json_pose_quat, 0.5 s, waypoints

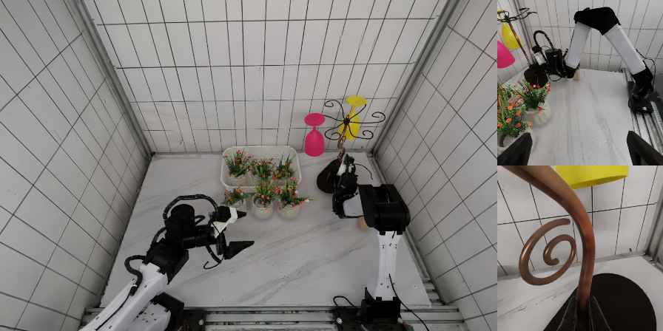R 573 -334 93, 98 -18 -9, -18 -98 -8, 10. L 192 72 261, 24 -95 -19, -97 -24 -1, 86. Camera -129 53 905, 66 1 -75, 0 -100 -2
{"right": {"position": [0.573, -0.334, 0.093], "rotation": [0.032, 0.731, -0.096, 0.675], "gripper": 0.010}, "left": {"position": [0.192, 0.072, 0.261], "rotation": [0.390, 0.607, -0.475, 0.504], "gripper": 0.086}}

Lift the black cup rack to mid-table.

{"right": {"position": [0.573, -0.336, 0.098], "rotation": [0.034, 0.725, -0.100, 0.680], "gripper": 0.000}}
